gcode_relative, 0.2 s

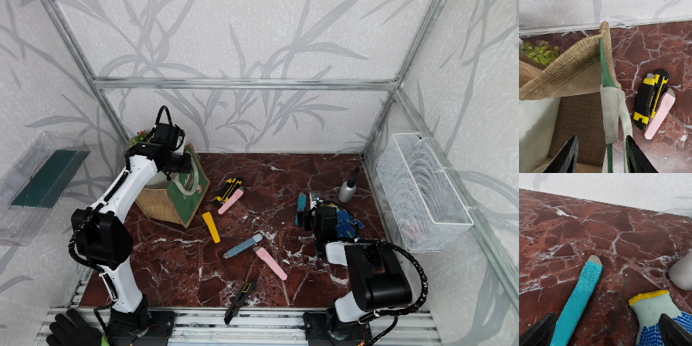R 383 -270 82, 87 0 -48, 7 -99 13, 95. L 479 223 222, 54 -5 -84, -8 -100 1, 43. Camera -120 -62 929, 63 0 -78, 1 -100 0

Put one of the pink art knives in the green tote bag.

T2 G91 G1 X0.3 Y-0.2 Z-0.3 A-0.1 B0.0 C0.1 S43.6
